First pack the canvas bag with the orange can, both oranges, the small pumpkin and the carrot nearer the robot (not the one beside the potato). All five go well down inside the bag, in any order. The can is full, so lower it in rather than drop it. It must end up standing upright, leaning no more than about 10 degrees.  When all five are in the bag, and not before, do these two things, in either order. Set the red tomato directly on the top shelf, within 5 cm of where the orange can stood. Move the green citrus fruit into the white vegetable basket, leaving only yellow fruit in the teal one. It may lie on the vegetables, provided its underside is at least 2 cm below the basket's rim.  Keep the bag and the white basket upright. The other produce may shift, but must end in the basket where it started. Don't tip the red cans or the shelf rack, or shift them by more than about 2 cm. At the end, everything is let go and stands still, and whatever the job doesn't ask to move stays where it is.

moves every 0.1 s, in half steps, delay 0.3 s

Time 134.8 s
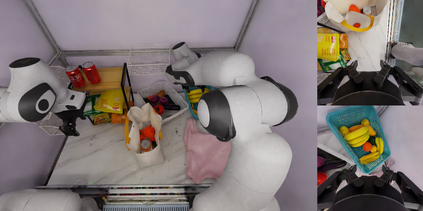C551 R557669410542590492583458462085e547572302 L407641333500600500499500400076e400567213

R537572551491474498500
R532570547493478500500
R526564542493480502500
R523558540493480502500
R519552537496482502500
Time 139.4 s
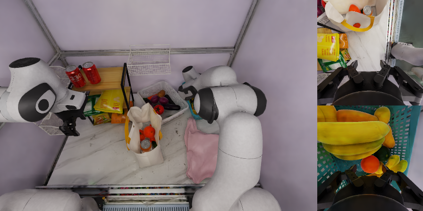C551 R578712421545589492589455493085e553594324 L407641333500600500499500400076e400567213

R514514508505498494500
R512510507505498494500
R511506508506498492500
R511506508506498492460
R511506508506498492460
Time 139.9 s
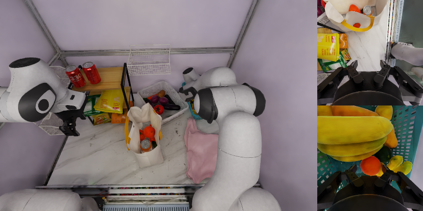C551 R579715421545589492589455493085e553595325 L407641333500600500499500400076e400567213

R508506506505500494460
R504506501502500497460
R503504500501500498460
R503506500501500498460
R503506500500500500460
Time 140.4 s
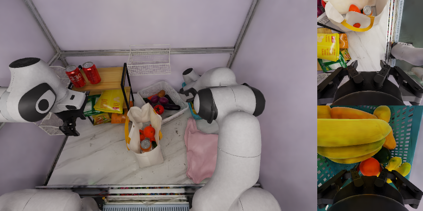C551 R580715422547588494588453493062e553595325 L407641333500600500499500400076e400567213

R503506500500500500460
R503506500
R503506500
R503506500
R503506500
R503506500
R504506498
R504506498
R504506498
R504506498
R504506498
R504506498
R504506498
R504506498
R504506498
R504506498
R504506498
R504506498
R491488498
R481468498
R471438496
R461406495
R451366485502512501490
R442336474504522505490
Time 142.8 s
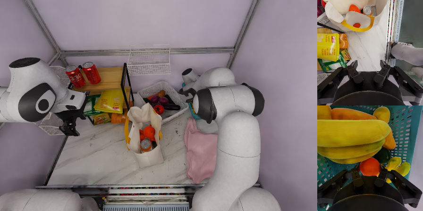C551 R579714423548588494587452492061e552595325 L407641333500600500499500400076e400567213

R450366470502520507490
R447364457502528511490
R445364446503536512490
R434356438504544515490
R425342433506548515490
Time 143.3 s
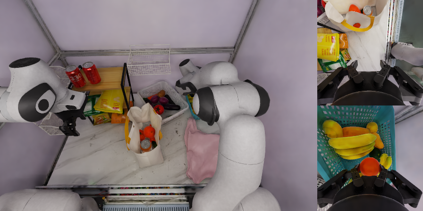C551 R574696424548588496586452484061e550587319 L407641333500600500499500400076e400567213

R435378443503534512490
R423386437503536512490
R409394428504542515490
R399410421504542515490
R396420419504540515490
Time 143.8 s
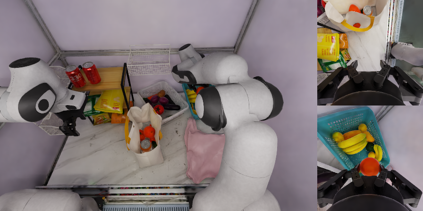C551 R566674418543590491582457461061e549578310 L407641333500600500499500400076e400567213

R397430417504536515490
R420448427500526513490
R421458425500524513490
R416466422500524513490
R407468414500528513490
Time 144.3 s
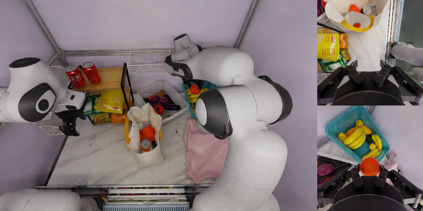C551 R552661410536593487571464440061e546572303 L407641333500600500499500400076e400567213

R419470421499522512490
R416468419499522512490
R414468418499522512490
R406466412500526513490
R421468423499520512490
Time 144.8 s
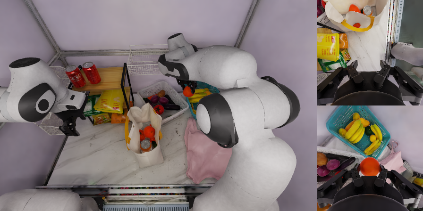C551 R540659402531594486562469428061e545569297 L407641333500600500499500400076e400567213

R419468419499520512490
R417468417499522512490
R409468411502526511490
R423470422500520510490
R419468421502520511490
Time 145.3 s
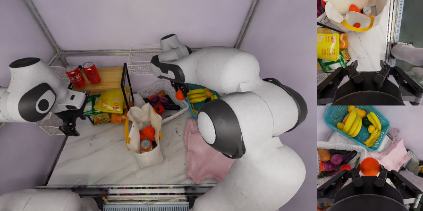C551 R528657394525596486552474419061e544566291 L407641333500600500499500400076e400567213

R417468420502522511490
R410470417503524512490
R424472428502518511490
R421472425503520512490
R419472424503522512490
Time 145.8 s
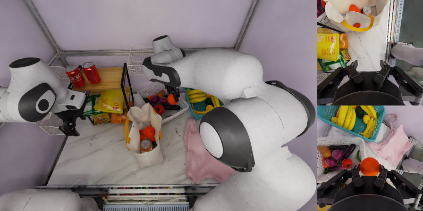C551 R515656385521597485539478411061e543564286 L407641333500600500499500400076e400567213

R410472420503524512490
R426472429502518511490
R423472427504520511490
R419472424504522511490
R413472419504524511490
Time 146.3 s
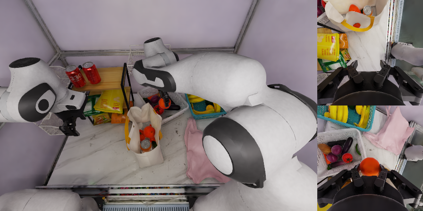C551 R502654377516598486526482405061e542562280 L407641333500600500499500400076e400567213

R427472427502518511490
R425472426502518511490
R424474425503522512490
R415474421504526511490
R429476429503520510490
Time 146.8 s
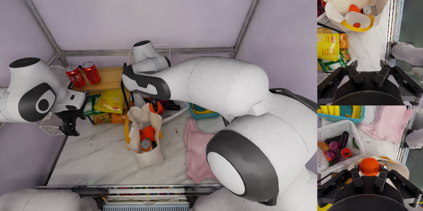C551 R490652368511599489513487402061e542561275 L407641333500600500499500400076e400567213

R430490427503520510490
R430506427504522511490
R431516428503522510490
R447540435501516508490
R461556445500508507490
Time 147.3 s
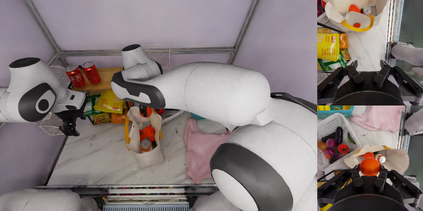C551 R477652361507599492498492400061e541560271 L407641333500600500499500400076e400567213

R474572455497502508490
R482556464495500506490
R484560471494500505490
R484564475494500505490
R482574477495498504490
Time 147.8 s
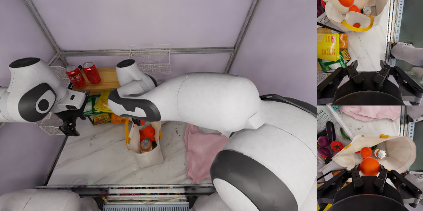C551 R470663355504600495490495401060e540560271 L407641333500600500499500400076e400567213

R482560477495498504490
R483556480
R485548484
R486542485
R486538485
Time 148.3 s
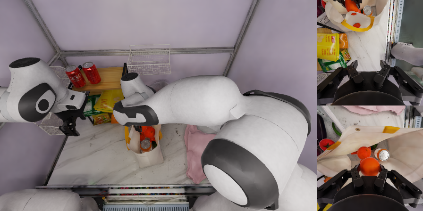C551 R470677353503600493489494401060e538561276 L407641333500600500499500400076e400567213

R488522486
R490516487
R490510487
R490508487
R490508487
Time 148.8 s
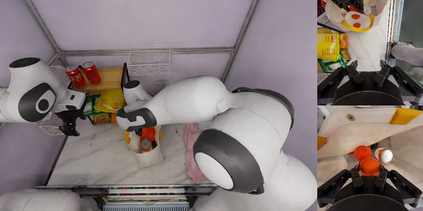C551 R469687353502600492489492401060e536563281 L407641333500600500499500400076e400567213

R490508487
R491508488
R491508488
R491504488
R491498488
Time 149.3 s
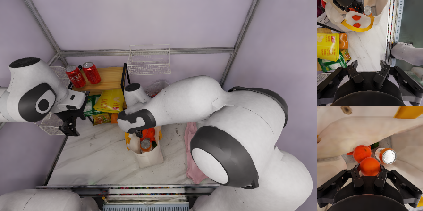C551 R469691353502600492489493401060e535564283 L407641333500600500499500400076e400567213

R491494488
R491490488500496500517
R493488490500496500517
R493488490500498500517
R495488494500498500511
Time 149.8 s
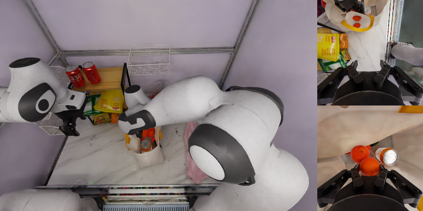C551 R469693352502600492489492401060e534565284 L407641333500600500499500400076e400567213

R500488497
R501490498
R504494498
R505496496
R505500496
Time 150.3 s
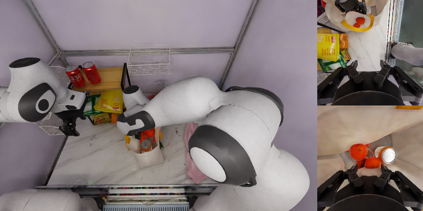C551 R467692351501600493491493401077e534564283 L407641333500600500499500400076e400567213

R505500496
R504502498
hold
hold
hold
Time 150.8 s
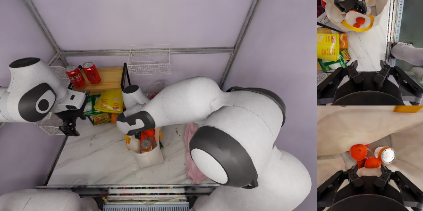C551 R468691351502600493491493401077e534564282 L407641333500600500499500400076e400567213

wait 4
R498452499
R498404499
R497358500
R493330502
R501324506
R508330509
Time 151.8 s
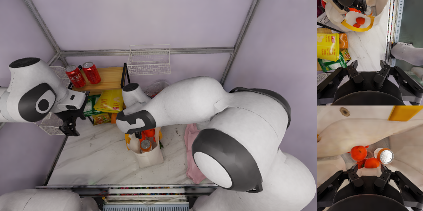C551 R469686351503600492490493401077e536563280 L407641333500600500499500400076e400567213

R533378523499504502508
R553424535500512497508
R568462546500518493506
R551486539499514494500
R555502544500514493500
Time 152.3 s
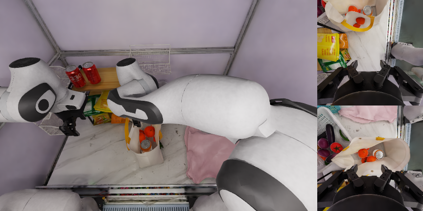C551 R473657353504600495488495401082e542559267 L407641333500600500499500400076e400567213

R559508545503516490500
R571512551504518488500
R557514543504514491500
R562518544503516490500
R565522547503516490500
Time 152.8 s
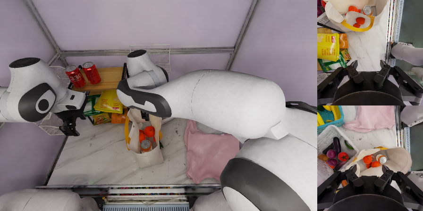C551 R485654359508600495478497403085e544559265 L407641333500600500499500400076e400567213

R573524553504518488500
R559522545504514491500
R562522547504516491500
R564524551504516491500
R572524557507518490500
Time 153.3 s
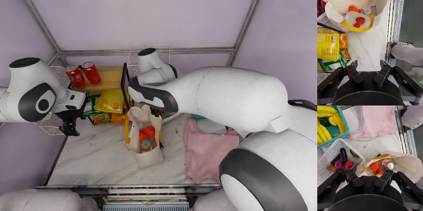C551 R498656366514599496468500405085e545559267 L407641333500600500499500400076e400567213

R557522551506514492500
R557524553506516492500
R561524556507516490500
R569526562507518490500
R555522557506514492500
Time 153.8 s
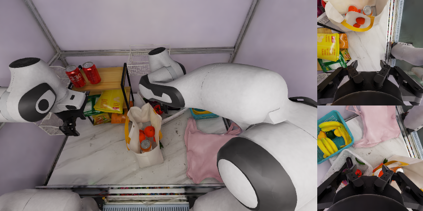C551 R512658372519598496459504409085e546559270 L407641333500600500499500400076e400567213

R557522561506514492500
R561520566507516490500
R569522572508518489500
R555520564509514492500
R556522565506514492500
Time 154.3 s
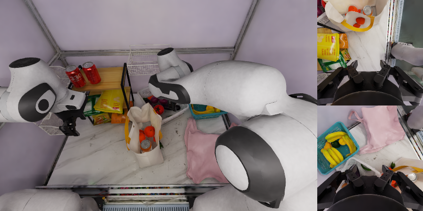C551 R525661378524597496450509414085e547560273 L407641333500600500499500400076e400567213

R561522566507516490500
R570522573508518489500
R556520565507514490500
R559524567506514492500
R564524568507516490500
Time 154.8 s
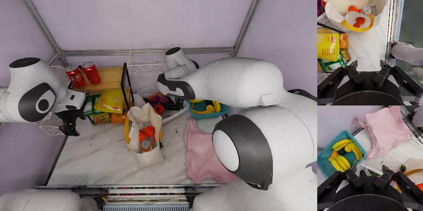C551 R537663385530595496442514420085e547561278 L407641333500600500499500400076e400567213

R572526574508518489500
R558522566507514490500
R561526569507514490500
R564528571506514489500
R573530575507516488500
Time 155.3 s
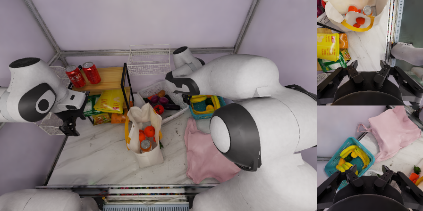C551 R550666392535594495435520427085e549563285 L407641333500600500499500400076e400567213

R559528567506514489500
R560534570506516489500
R559540575507516488500
R564546581508518486500
R553542573507514488500
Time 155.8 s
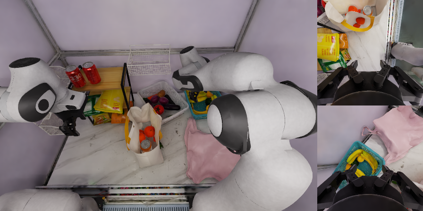C551 R563669399539592493429525434085e550566292 L407641333500600500499500400076e400567213

R549552577507514488500
R547560581508516486500
R551566586508518486500
R542558577507514488500
R538566579507514488500
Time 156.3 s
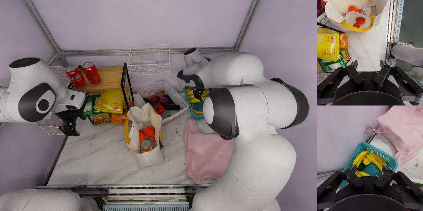C551 R573675406544590491424531443085e551571302 L407641333500600500499500400076e400567213

R536570582508514486500
R536576585506516485500
R529568577506512485500
R527564573505512486500
R523556565505510486500
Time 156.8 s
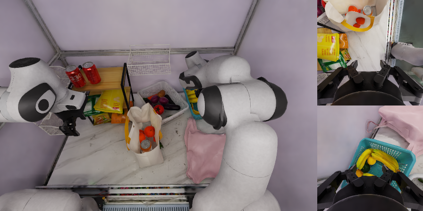C551 R580684415547587488420537452085e551580312 L407641333500600500499500400076e400567213

R520546560504510488500
R516540552504508488500
R513534545501506488500
R510530540501506488500
R509526537502504491500
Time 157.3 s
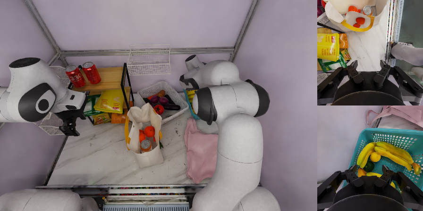C551 R585694423550586487418541459085e551590322 L407641333500600500499500400076e400567213

R508526536502504491500
R507526533502504491500
R506526532502504491500
R504524528502502491500
R502518524500500493500
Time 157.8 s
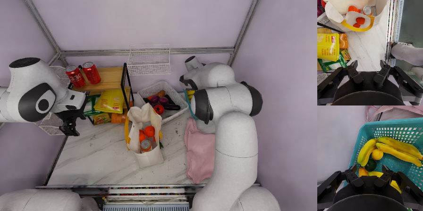C551 R587697426551585486418544463085e551595325 L407641333500600500499500400076e400567213

R499514522500500493500
R498510519500500493500
R498510519500500493500
R498510516499500494500
R498510516
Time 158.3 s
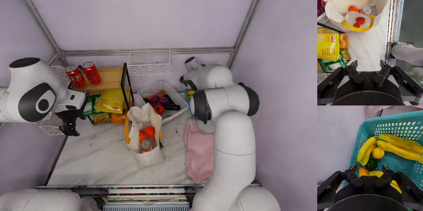C551 R588699428552584485418545464085e551598327 L407641333500600500499500400076e400567213

R499508512
R500506507
hold
hold
R501496498
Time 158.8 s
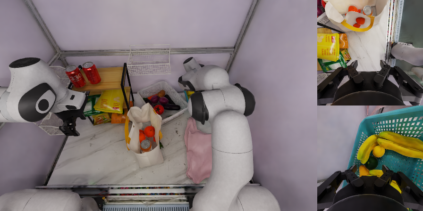C551 R588701430554583485419547464085e549601329 L407641333500600500499500400076e400567213

R500496497
R498498496
R498500496
R498500496
R498500496
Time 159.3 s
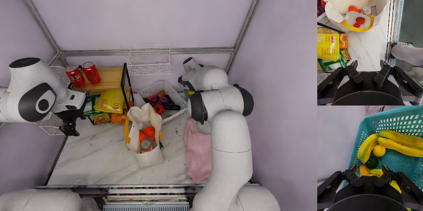C551 R588701431555582485420547464085e549602329 L407641333500600500499500400076e400567213

R498500496
R498500496
R507524490
R515546486
R518552486
R522558491
R522554497
R521548498
R519540502
R516534502
R513530502506498499500
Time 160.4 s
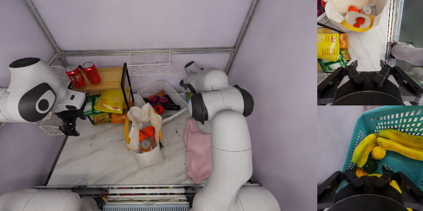C551 R591708428554582483419546464085e550604330 L407641333500600500499500400076e400567213

R509524504506498499500
R510522503
R510524503
R512528501
R512528501
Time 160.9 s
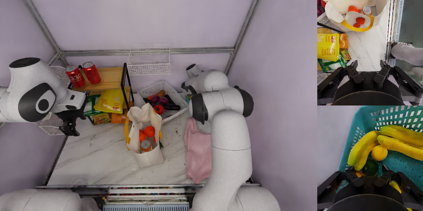C551 R593712427554583483419546464085e551605331 L407641333500600500499500400076e400567213

R510524503
R508520503
R505516504
R504514505
R504512505504498498460
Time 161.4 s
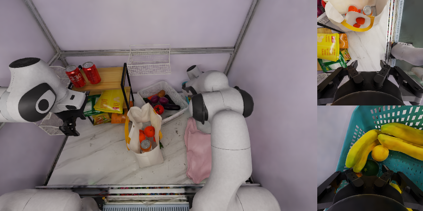C551 R595714427554583483419546464085e552606331 L407641333500600500499500400076e400567213

R503512502504498498460
R503508502501498498460
R502506497501500498460
R502506494498500499460
R502506494498500499460
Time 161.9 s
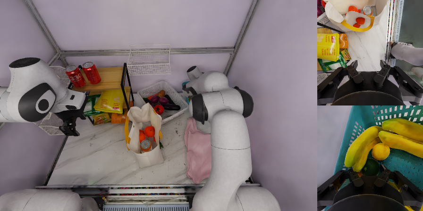C551 R595715428554583485419546464068e552607332 L407641333500600500499500400076e400567213

R502506494498500499460
R502506494498500499460
R502506494
R502506494
R502506494
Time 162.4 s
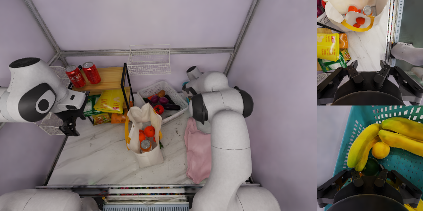C551 R595715428555583486419547464061e552606331 L407641333500600500499500400076e400567213

R502506494
R502506494
R502506494
R502506494
R502506494
R502506494
R502506494
R502506494
R502506494
R502506494
R502506494
R502506494
R502506494
R502506494
R498492496
R492478497
R487462498
R481446498
R471422498
R462400497
R448382493498496506490
R440374487497490510490
R422366474496480522490
R406362462494470531490
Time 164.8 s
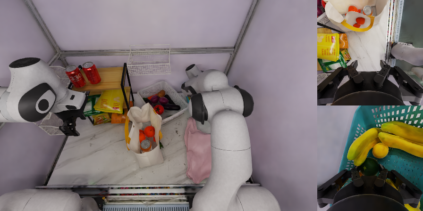C551 R593710429555582486420548464061e551603330 L407641333500600500499500400076e400567213

R397380450492468534490
R395398446493468535490
R400420447495470534490
R401446448495470534490
R402462451496470532490
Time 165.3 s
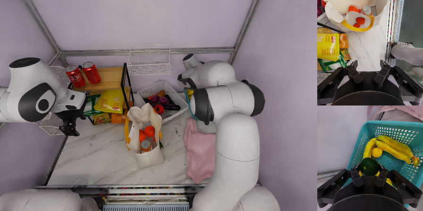C551 R580691427549587492421540454061e549590322 L407641333500600500499500400076e400567213

R401470452496470532490
R427472465498478523490
R425472463498478523490
R419470464498478526490
R406470462498474529490
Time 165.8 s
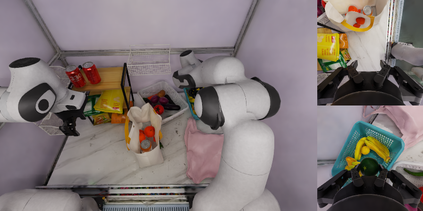C551 R563686420536593496424527440061e549580312 L407641333500600500499500400076e400567213

R429468469499480524490
R427468467500478523490
R423468467499476524490
R409470464500474527490
R429468471499480522490
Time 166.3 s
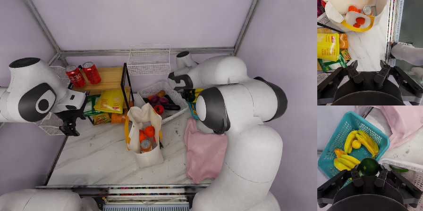C551 R549686415526597498429517431061e548576308 L407641333500600500499500400076e400567213

R426470469499478522490
R421472468499476524490
R413474467498472529490
R414496468500474527490
R423516469500476523490
